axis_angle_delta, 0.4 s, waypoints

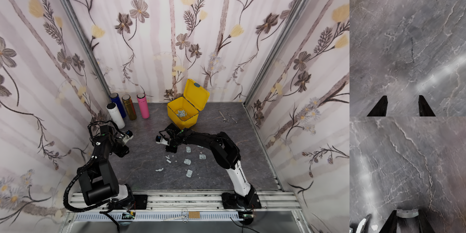R 310 99 16, 7 43 -90, 98 -19 -1, 28. L 268 362 78, 28 -19 -94, -57 -82 0, 41. Camera -131 62 897, 63 -1 -77, -1 -100 1

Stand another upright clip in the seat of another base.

right position: -1.1 -5.0 4.8; rotation: 0.26 -0.19 0.95 0.3; gripper: 2.3
left position: 0.0 0.0 0.0; gripper: 4.1
